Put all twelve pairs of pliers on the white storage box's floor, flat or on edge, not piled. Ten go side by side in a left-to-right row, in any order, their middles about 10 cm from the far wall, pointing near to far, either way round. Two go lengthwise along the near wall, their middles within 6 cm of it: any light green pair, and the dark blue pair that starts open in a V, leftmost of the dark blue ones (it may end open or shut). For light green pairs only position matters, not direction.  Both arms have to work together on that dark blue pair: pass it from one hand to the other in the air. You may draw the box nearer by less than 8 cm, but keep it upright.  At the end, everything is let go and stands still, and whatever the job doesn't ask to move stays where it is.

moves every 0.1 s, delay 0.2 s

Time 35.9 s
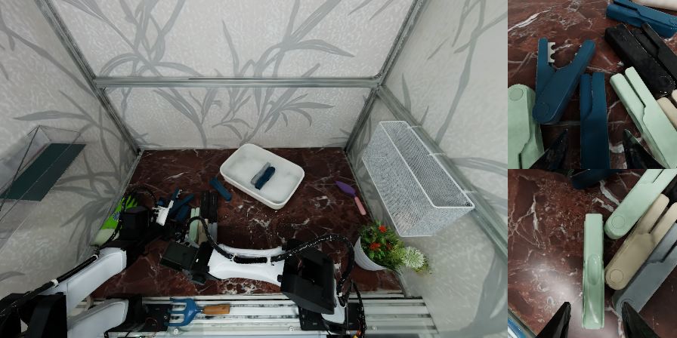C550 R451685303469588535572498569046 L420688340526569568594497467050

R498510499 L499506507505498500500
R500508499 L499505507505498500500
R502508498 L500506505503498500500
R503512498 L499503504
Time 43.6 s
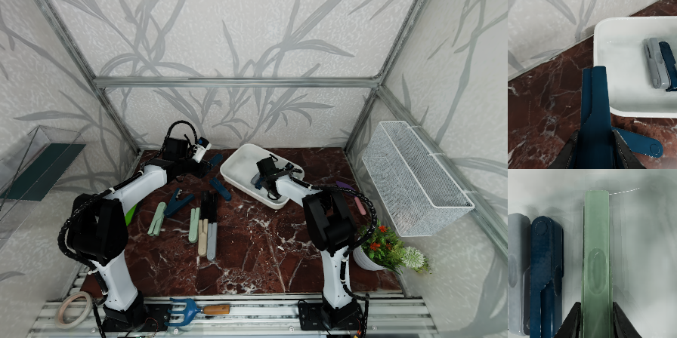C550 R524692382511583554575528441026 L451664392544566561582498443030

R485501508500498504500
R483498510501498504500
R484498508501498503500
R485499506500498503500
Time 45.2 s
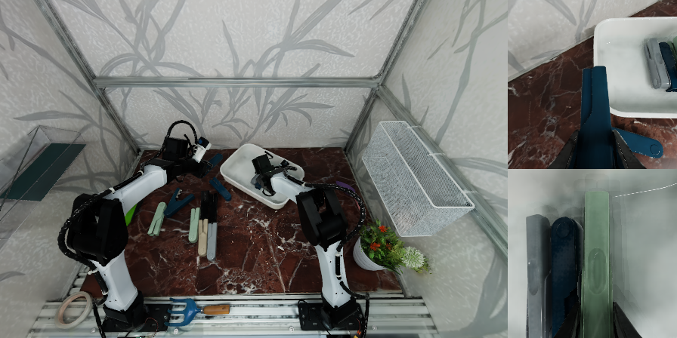C550 R518693387509582556574532441026 L451664393544566561582498443030

R498500499
R498500499
hold
R499499500500499500516
R499499500500499500516
R500500500500499500511
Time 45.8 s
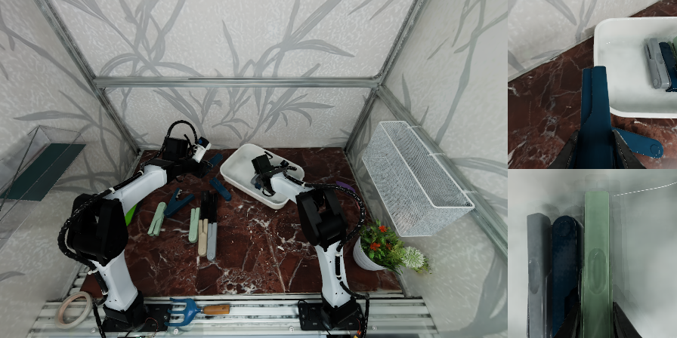C550 R518693387509582556574532441028 L451664393544566561582498443030

R503499501
R504498502
R504498502
R504488500 L500495500
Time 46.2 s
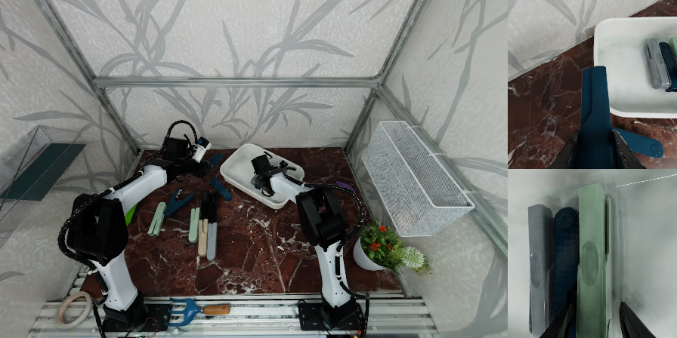C550 R517693386506583555575533442041 L451664393544566561582498443030

R503478498 L500490500
R499460489500500498500 L504483504
R494440482501498498500 L508480505498501499500
R482430464501494498500 L517487511496501498500
R474430449501490497500 L525498513494501498500
R468448435498487494500 L530513513491501497500
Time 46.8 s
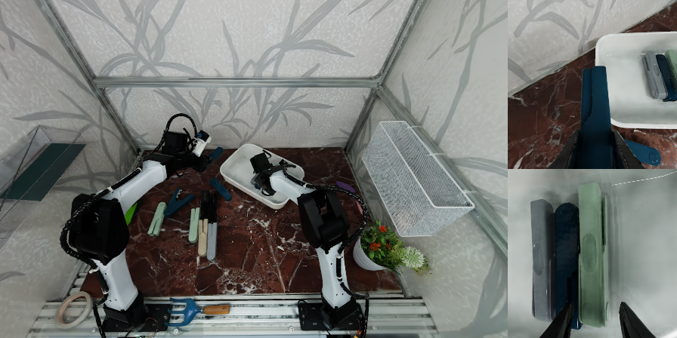C550 R515684381506585553577529443041 L454655397545562564582500443030

R468469427495485492500 L531522512490501497500
R473488421493484489500 L530525511490500497500
R477496420493484487500 L528523511492499497500
R481495422496484487500 L529523510493499497500
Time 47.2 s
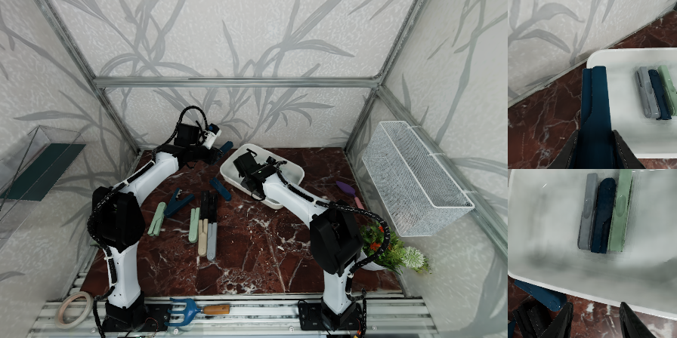C550 R499670361499585552588526459041 L465657404549563560580495441030

R482491424498484489500 L529523509493499497500
R487492424499484489500 L529525508493499497500
R489493424500485489500 L529527507493499497500
R492497424501485489500 L528529505493499497500
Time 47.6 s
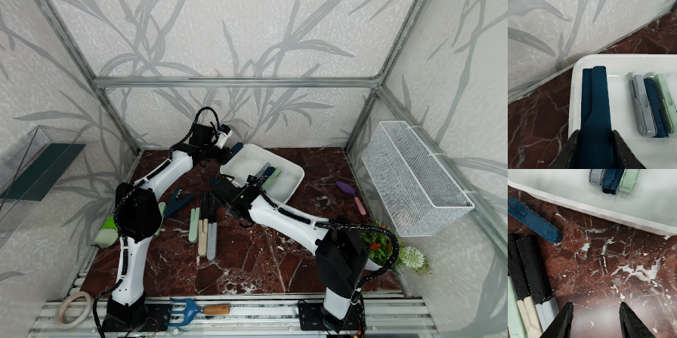C550 R490670338498588547596515477041 L474662409551563558580491440030

R494500424502486489500 L528530505493499497500
R498501433503489490500 L524529502494499498500
R501500444504492492500 L521526501494499498500
R505499461504496494500 L514521499495499499500
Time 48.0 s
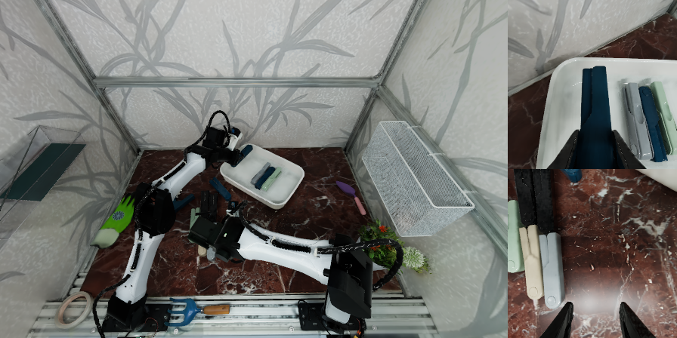C550 R481670309496589546600504502041 L486671412554563555579485440030

R507498472504498495500 L510515500496499499500
R510497488504501496500 L504510499497499500500
R511497497504502497500 L500507499497499500500
R511497503503503497500 L498507498497499501500
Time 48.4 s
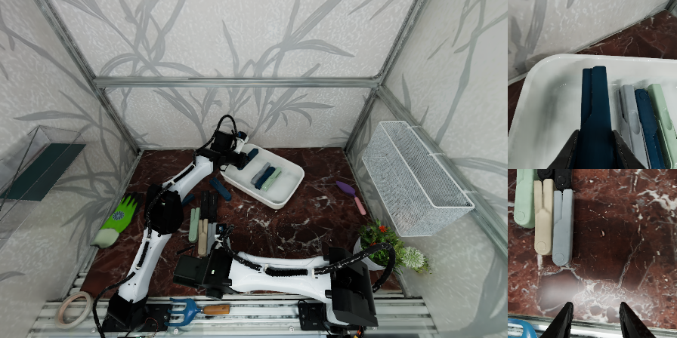C550 R478670296495588547600501509041 L491675412556563554578482440030

R510498503503502498500 L498507498497499501500
R510498503503502498500 L498508498497499501500
R509498503503502498500 L497509497497499501500
R508497502502501498500 L498509497497499501500
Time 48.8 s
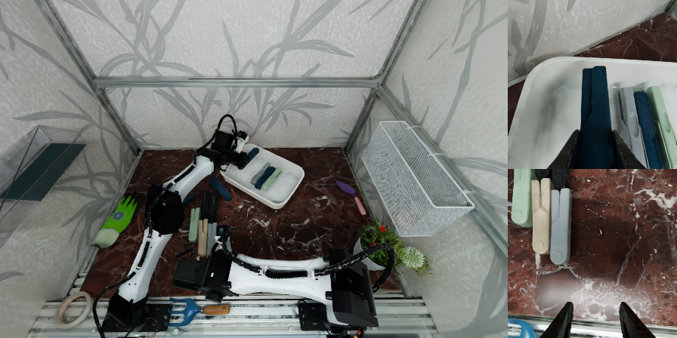C550 R479670296496588547600501508041 L491675412556563554578482441030

R506496501 L498507498
R504497500 L498507498
R502497500 L499506498
L499504499
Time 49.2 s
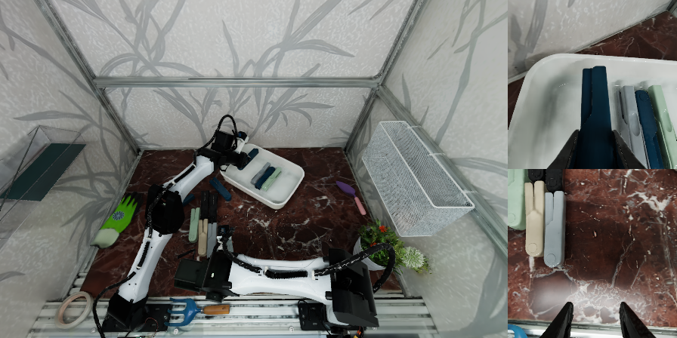C550 R481670297498587549600498507041 L491676412555564554579481442030

L499503499
L499503499
L499503499
hold
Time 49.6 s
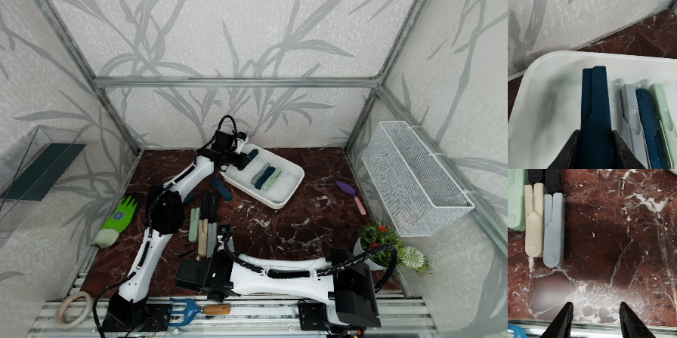C550 R482670297498587549600498507041 L491676412555565553579481442030

L500498501
L500496501
L501496501
L501496501
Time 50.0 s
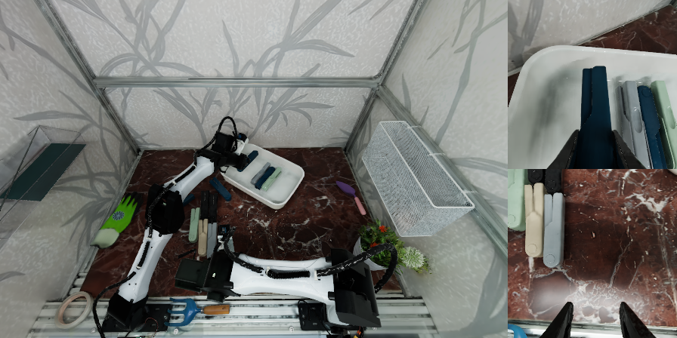C550 R482670297498587549600498507041 L491678411554565553579481442030

L500497501
L501497501
L501497501
L500497501
L500497501
L500497501
L505505501498501496500
L509513500495501492500
L512521500492500488500
L515526499490501486500
L515528498493501489500
L514527497495502492500
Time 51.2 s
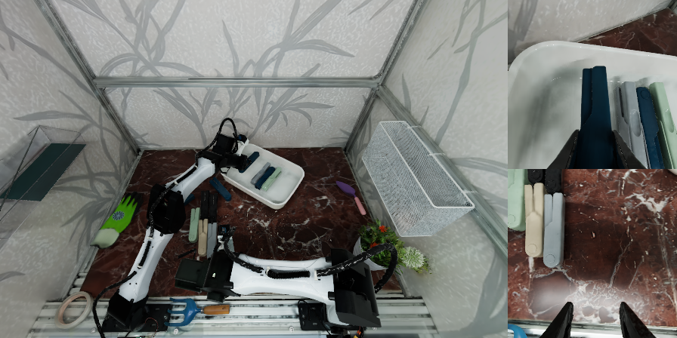C550 R482670297498587549600498507041 L493681411558564551578474444030

L510519498498502495500
L506515499499502496500
L505515498499502497500
L507513495499502498500
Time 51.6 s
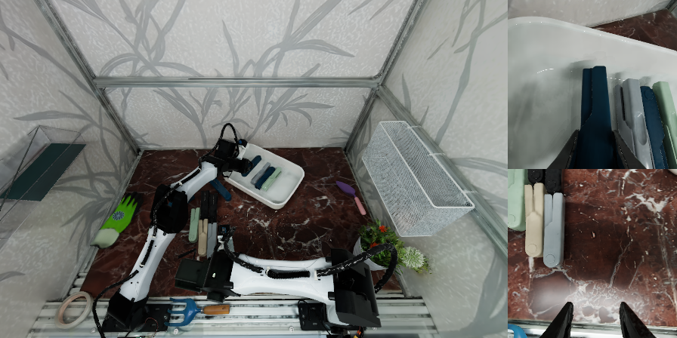C550 R482670297498587549600498507041 L495687412561563548577467445030

L509511493
L512509490
L513506490
L512503491
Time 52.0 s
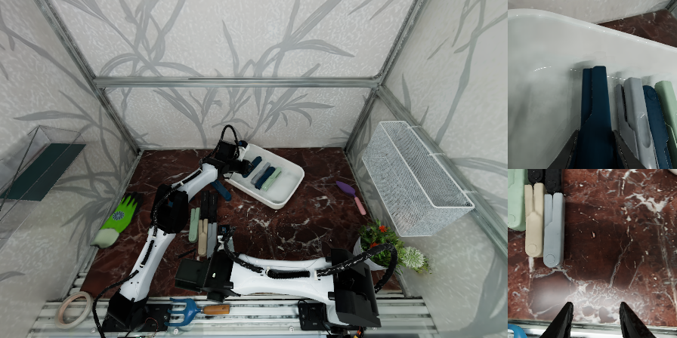C550 R482670297498587549600498507041 L496690411562562548576466445030

L510500493
L508499494
L507498494
L505497495
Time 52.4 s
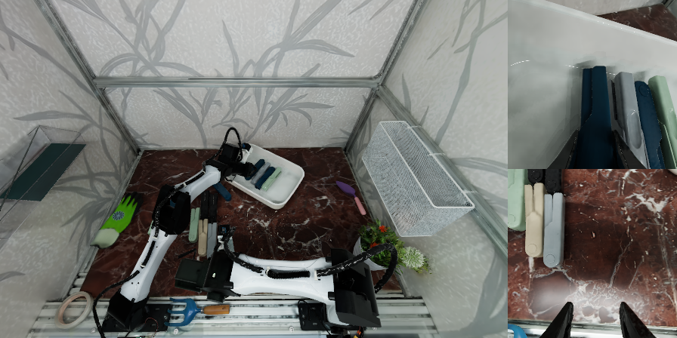C550 R482670297498587549600498507041 L499691409563562547575465444030

L504493497
L502492498
L501492499
L501492498
